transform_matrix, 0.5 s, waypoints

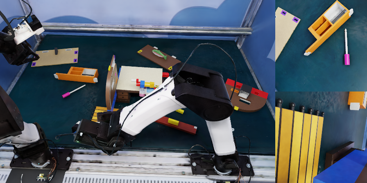R 140 94 66, 84 22 -50, 49 7 87, 0. L 249 343 270, 62 -23 -75, -67 -65 -35, 48. Camera -296 -34 686, 67 3 -74, 4 -100 0
right matrix: -0.224 0.493 0.840 0.140 0.973 0.067 0.220 0.094 0.052 0.867 -0.495 0.066; gripper: 0.000
left matrix: 0.410 -0.671 0.618 0.249 -0.719 -0.654 -0.234 0.343 0.561 -0.349 -0.751 0.270; gripper: 0.048

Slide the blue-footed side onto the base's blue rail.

right matrix: -0.237 0.495 0.836 0.160 0.970 0.077 0.229 0.091 0.049 0.866 -0.498 0.070
left matrix: 0.401 -0.680 0.614 0.249 -0.722 -0.647 -0.244 0.343 0.564 -0.346 -0.750 0.270; gripper: 0.049
